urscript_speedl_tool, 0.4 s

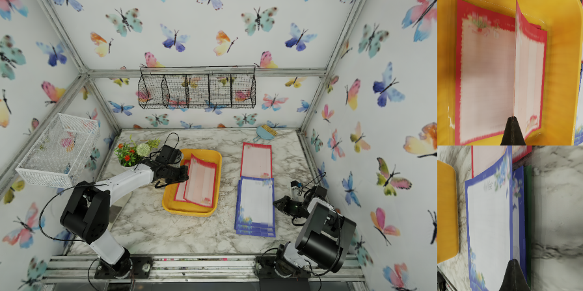R 251 853 359, -55 69 48, 74 66 -10, 2. L -155 796 464, 41 85 32, 91 -41 -7, 1. Camera 901, -1 77 63, 100 1 0

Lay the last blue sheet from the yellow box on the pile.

speedl(in_tool([0.000, 0.000, 0.000, 0.01, 0.00, 0.00]), a=5) # right
rq_move(255) # right
speedl(in_tool([-0.013, -0.038, 0.032, 0.13, 0.00, 0.06]), a=5) # left
rq_move(255) # left
